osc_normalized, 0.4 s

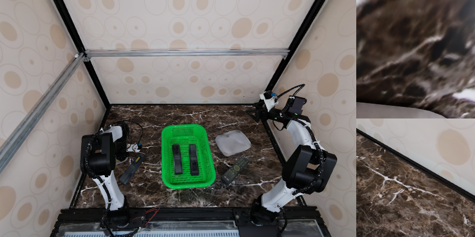R 455 -339 274, 71 62 -34, 66 -75 0, 75. L 304 380 17, -11 21 -97, -90 -43 1, 21. Camera -129 65 881, 65 -1 -76, -1 -100 1

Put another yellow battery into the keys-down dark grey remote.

[0.000, 0.000, 0.000, 0.000, 0.000, 0.000, -0.61, 0.003, 0.001, 0.006, 0.000, 0.000, 0.000, 0.53]
